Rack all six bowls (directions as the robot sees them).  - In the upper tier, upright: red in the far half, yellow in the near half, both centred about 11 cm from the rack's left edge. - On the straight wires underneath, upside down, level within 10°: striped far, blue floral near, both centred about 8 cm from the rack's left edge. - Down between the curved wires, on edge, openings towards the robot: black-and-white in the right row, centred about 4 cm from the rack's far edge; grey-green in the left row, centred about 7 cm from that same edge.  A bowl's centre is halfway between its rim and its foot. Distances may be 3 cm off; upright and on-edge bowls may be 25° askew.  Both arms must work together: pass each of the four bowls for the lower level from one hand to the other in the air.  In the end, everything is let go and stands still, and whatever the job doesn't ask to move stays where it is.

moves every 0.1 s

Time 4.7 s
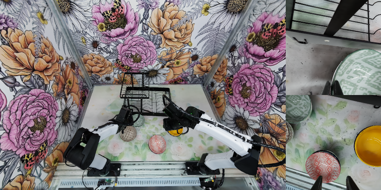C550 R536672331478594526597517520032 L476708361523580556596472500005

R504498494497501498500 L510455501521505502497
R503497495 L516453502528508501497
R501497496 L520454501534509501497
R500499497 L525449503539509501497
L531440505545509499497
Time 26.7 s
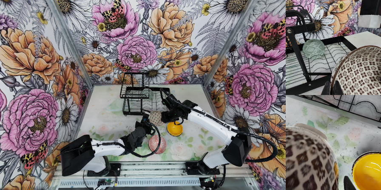C550 R534680346473593524594520528021 L509672349537515592592505462005

R501501499499500500482
R501501499499500500491
hold
hold
hold
R499500499499500501491
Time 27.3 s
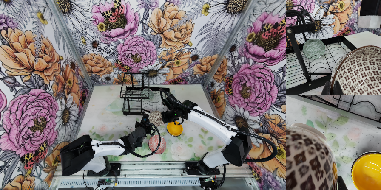C550 R534680346474594524594519529009 L509672349537515592592505462005

R499500499499500501491
R499499499499501501492
R499498500499503502492
R499498500499503502493
R499498500499503502493
R499498500499503502493
R499498500
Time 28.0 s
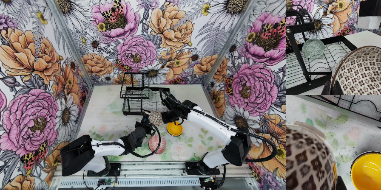C550 R535680345474594523594519530008 L509673349538516591592506461005

R499498500
R499497501
R499497501
R498497502
R499497502
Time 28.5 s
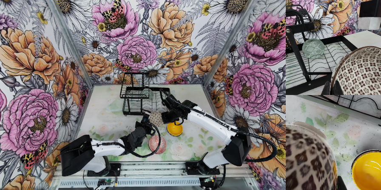C550 R535681345474594522594520528008 L509673349538516591592506461005

R499497502
R499497503
R499497503
R499497503
R499497503
R499497503 L499499500500499500514
R499497502
R500498503503499499493
